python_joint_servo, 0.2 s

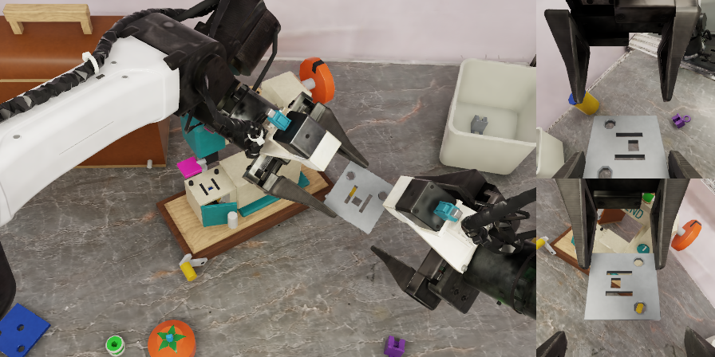R joints 22 41 38 -24 -15 -39, 245 -161 239, 70 56 -44, 71 -54 46, 81. L joints -37 120 111 -54 66 91, 286 -98 243, -41 -84 -37, -71 54 -45, 57. Camera -29 0 681, 59 -4 -81, -2 -100 4
right.servo_j([0.380, 0.717, 0.661, -0.424, -0.255, -0.684])
right.gripper.move(0.081)
left.servo_j([-0.646, 2.100, 1.940, -0.946, 1.147, 1.592])
left.gripper.move(0.057)

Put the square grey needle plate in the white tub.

right.servo_j([0.388, 0.697, 0.646, -0.384, -0.272, -0.687])
right.gripper.move(0.082)
left.gripper.move(0.047)
